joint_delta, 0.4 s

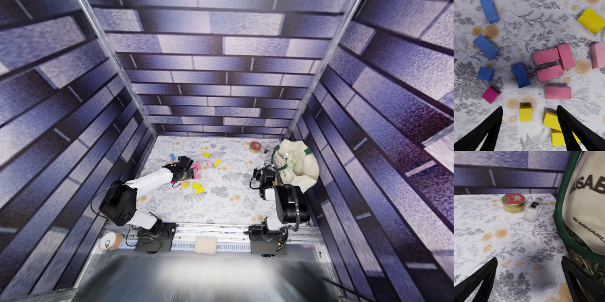R joints 3 88 19 42 11 1, 369 -328 79, 89 -17 -43, -16 -98 7, 94. L joints -28 86 52 -35 -18 -37, 310 207 83, 45 13 -88, 24 -97 -3, 82. Camera -126 -69 894, 63 0 -78, 2 -100 2

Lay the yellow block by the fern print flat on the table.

L425591615330593398499
